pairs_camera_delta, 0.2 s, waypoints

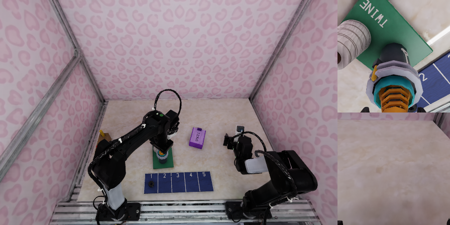R 392 139 926, 19 -45 87, 98 6 -18, 92. L -36 190 802, 0 66 75, 77 48 -42, 45. Camera 884, -1 -64 -77

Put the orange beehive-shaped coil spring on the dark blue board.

R: position x=+0 y=+0 z=+0 | L: position x=+2 y=+0 z=-2 rotation rx=+1.0 ry=+0.7 rz=-0.5 grip=-1
